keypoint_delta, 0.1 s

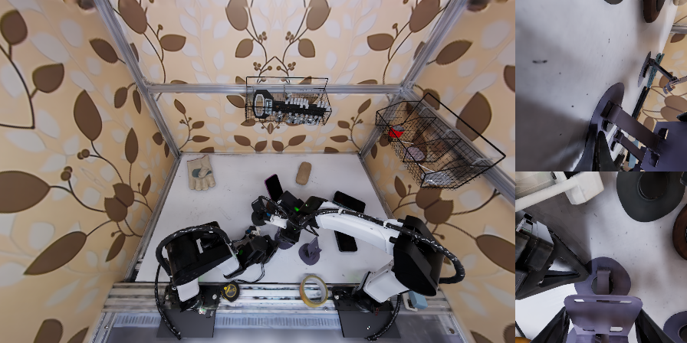R 109 723 273, -22 97 8, 35 1 94, 57. L 82 789 249, 70 55 46, 40 -83 37, 0. Camera 802, 0 77 64, 100 0 0

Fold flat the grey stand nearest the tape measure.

R505517494551507521522507445 L491513495488523493485520491
